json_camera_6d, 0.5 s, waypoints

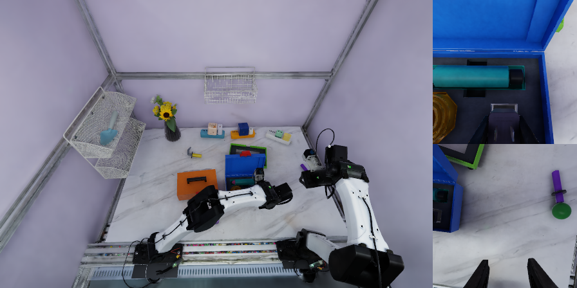R 388 152 762, -7 27 96, 98 -15 12, 42. L 194 220 866, -3 -1 100, 100 -3 3, 27. Camera 874, 0 -64 -77
{"right": {"position": [0.388, 0.152, 0.762], "rotation": [-0.171, -0.953, 0.251, 0.982, -0.146, 0.117], "gripper": 0.042}, "left": {"position": [0.194, 0.220, 0.866], "rotation": [-0.029, -1.000, -0.008, 0.999, -0.030, 0.031], "gripper": 0.027}}

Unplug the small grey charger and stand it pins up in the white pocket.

{"right": {"position": [0.388, 0.152, 0.762], "rotation": [-0.171, -0.953, 0.250, 0.982, -0.146, 0.117], "gripper": 0.044}, "left": {"position": [0.194, 0.227, 0.874], "rotation": [-0.029, -1.000, -0.003, 0.999, -0.029, 0.031], "gripper": 0.014}}
